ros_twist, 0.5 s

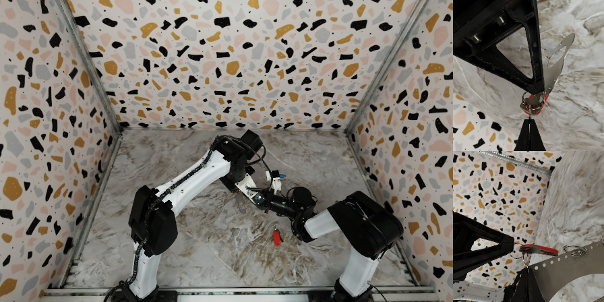R 310 -17 136, 38 92 -3, 23 -12 -97, 2. L 333 10 168, 24 -17 -96, -59 75 -28, 2. Camera -115 75 875, 64 -2 -77, -1 -100 2

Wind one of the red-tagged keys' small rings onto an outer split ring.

right_twist: {linear: {x: -0.008, y: 0.025, z: 0.000}, angular: {x: 0.10, y: 0.31, z: 0.14}}
right_gripper: {position: 0.001}
left_twist: {linear: {x: 0.000, y: 0.025, z: -0.004}, angular: {x: 0.04, y: 0.23, z: -0.11}}
left_gripper: {position: 0.000}
